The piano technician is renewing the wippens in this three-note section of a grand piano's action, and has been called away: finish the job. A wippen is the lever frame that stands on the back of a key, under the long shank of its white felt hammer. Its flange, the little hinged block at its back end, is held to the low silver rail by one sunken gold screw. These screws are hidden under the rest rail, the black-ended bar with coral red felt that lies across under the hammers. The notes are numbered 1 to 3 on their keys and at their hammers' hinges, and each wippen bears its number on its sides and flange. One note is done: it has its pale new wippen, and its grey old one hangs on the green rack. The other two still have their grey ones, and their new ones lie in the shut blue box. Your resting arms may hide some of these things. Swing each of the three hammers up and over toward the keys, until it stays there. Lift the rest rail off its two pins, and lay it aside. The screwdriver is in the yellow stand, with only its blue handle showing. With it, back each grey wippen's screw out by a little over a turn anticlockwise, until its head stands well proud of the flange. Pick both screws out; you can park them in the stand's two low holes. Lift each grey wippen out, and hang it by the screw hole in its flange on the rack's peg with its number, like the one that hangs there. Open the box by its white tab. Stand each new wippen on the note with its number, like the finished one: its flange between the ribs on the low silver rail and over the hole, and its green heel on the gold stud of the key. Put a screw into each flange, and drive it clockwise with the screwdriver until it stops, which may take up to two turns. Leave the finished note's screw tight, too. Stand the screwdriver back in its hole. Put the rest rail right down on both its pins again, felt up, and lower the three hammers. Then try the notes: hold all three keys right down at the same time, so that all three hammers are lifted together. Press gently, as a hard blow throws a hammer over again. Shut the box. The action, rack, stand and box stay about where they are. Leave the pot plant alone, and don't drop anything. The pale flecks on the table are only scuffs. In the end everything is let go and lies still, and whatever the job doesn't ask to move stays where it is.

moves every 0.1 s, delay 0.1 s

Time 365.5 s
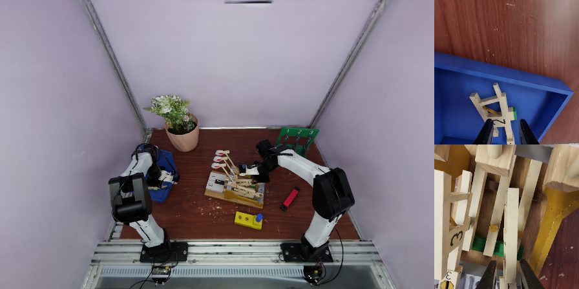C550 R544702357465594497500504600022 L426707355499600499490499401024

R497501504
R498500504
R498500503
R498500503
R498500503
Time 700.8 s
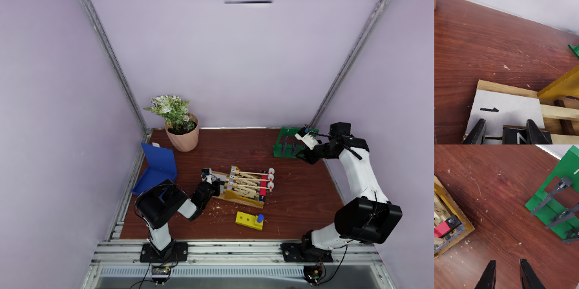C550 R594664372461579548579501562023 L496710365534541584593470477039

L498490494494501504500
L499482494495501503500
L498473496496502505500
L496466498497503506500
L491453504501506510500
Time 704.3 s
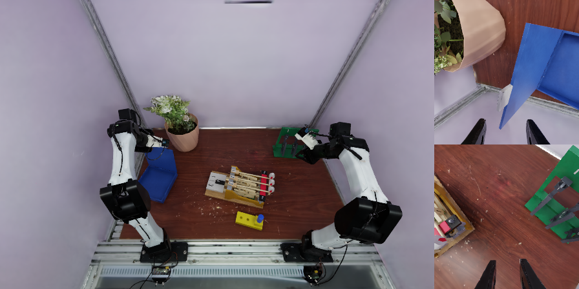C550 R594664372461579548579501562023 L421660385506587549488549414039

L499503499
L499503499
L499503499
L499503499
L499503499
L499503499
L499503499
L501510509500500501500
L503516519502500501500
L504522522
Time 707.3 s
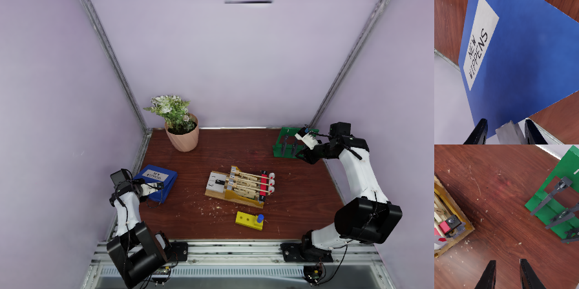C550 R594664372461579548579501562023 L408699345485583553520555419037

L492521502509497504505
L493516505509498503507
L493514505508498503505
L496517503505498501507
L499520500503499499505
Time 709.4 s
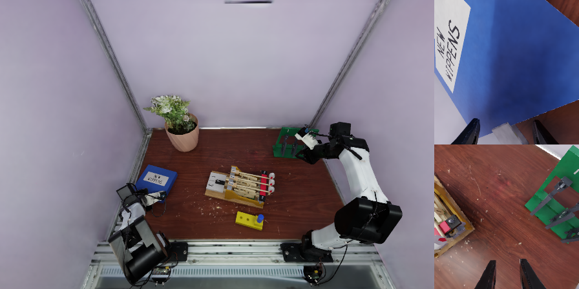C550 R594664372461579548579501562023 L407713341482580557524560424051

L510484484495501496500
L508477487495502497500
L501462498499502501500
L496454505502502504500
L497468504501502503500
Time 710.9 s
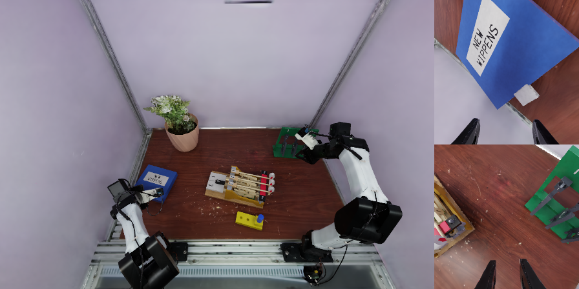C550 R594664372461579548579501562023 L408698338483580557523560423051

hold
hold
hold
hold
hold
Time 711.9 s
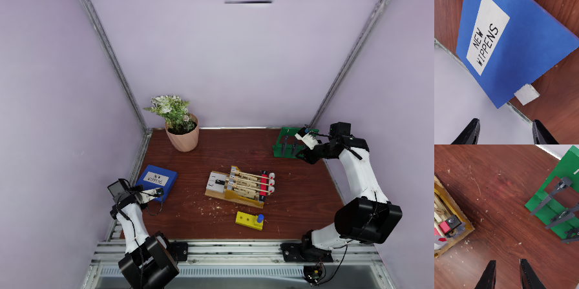C550 R594664372461579548579501562023 L408698338482580557523560423051

done
